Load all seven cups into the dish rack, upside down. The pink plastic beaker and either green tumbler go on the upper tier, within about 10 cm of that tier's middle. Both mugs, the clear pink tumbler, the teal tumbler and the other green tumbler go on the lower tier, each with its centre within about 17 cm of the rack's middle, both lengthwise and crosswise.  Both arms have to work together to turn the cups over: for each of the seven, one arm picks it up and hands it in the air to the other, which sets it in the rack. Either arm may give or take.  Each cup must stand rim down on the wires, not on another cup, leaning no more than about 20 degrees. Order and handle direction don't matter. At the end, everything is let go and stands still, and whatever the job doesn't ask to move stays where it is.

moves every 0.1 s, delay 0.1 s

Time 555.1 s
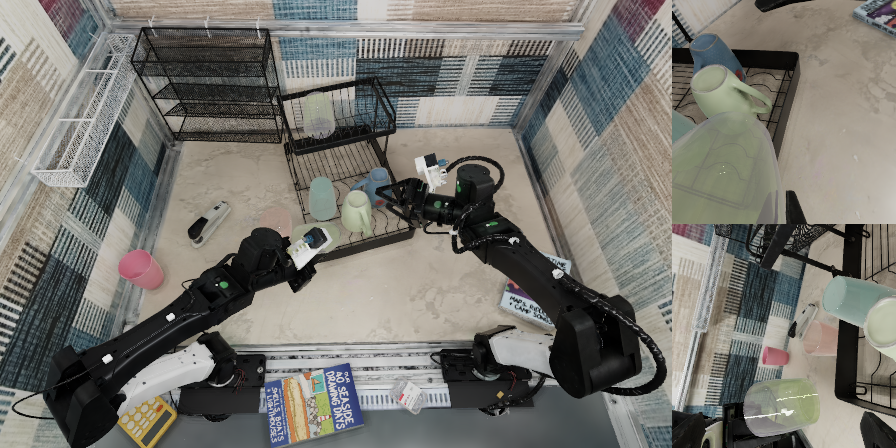C559 R521667364409521537530593520091 L489683340572548551551515415006

R503475471487483523500 L527434513527498466495
R497478477489485518500 L525435512523499471495
R494483482493488513500 L521436509519499476495
R492489488495491509500 L517437507517499479495
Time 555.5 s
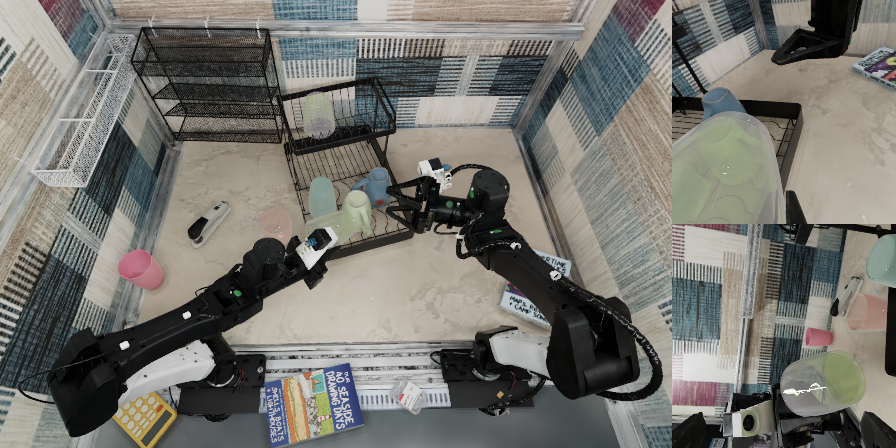C559 R522661359403505525508599510091 L496678343579526556554517417006

R493495490495493506500 L513441505515499482495
R492499491495494504500 L511444504513499483495
R493500491496494503500 L510446504512499485495
R493501491497495503500 L510447503512500485495
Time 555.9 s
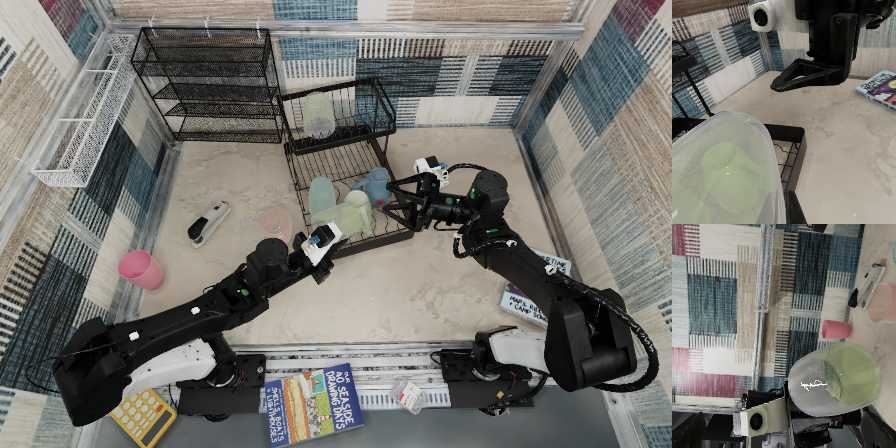C559 R520658358402500520501600506091 L500673344580516558556518419006

R494501492497495503500 L509449502511500486495
R493502492497495503500 L509451501511500486495
R494503493497496502500 L508452501510500487495
R495504493498497501500 L506454501510500487495
